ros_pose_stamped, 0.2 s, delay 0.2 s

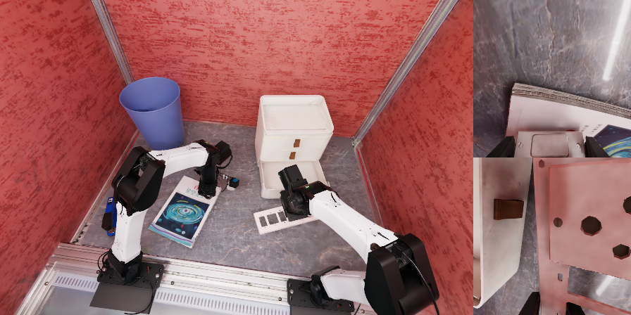R 257 -205 94, 33 -2 -94, -89 -33 -31, 19. L 323 103 42, -1 4 -100, -100 -3 1, 56. Camera -114 -32 821, 62 4 -78, 10 -99 2
right_pose: {position: {x: 0.2574, y: -0.2052, z: 0.0937}, orientation: {x: -0.804, y: 0.571, z: -0.143, w: 0.089}}
right_gripper: {position: 0.0194}
left_pose: {position: {x: 0.3228, y: 0.1028, z: 0.0418}, orientation: {x: -0.716, y: 0.698, z: 0.017, w: 0.010}}
left_gripper: {position: 0.0565}

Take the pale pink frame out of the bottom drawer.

right_pose: {position: {x: 0.2456, y: -0.1880, z: 0.0926}, orientation: {x: -0.811, y: 0.555, z: -0.150, w: 0.112}}
right_gripper: {position: 0.0086}
left_pose: {position: {x: 0.3227, y: 0.1029, z: 0.0416}, orientation: {x: -0.716, y: 0.698, z: 0.018, w: 0.010}}
left_gripper: {position: 0.0154}
